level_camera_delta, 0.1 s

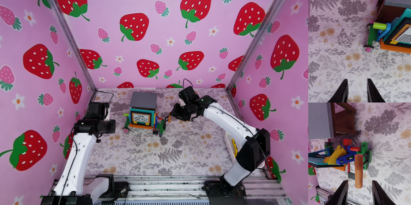R 110 684 466, -43 84 32, 86 49 -13, 40. L -244 668 385, 0 87 49, 100 0 0, 29. Camera 885, -1 77 64, 100 1 0

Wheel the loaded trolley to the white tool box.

R501494499502500506501 L500499499501500500499
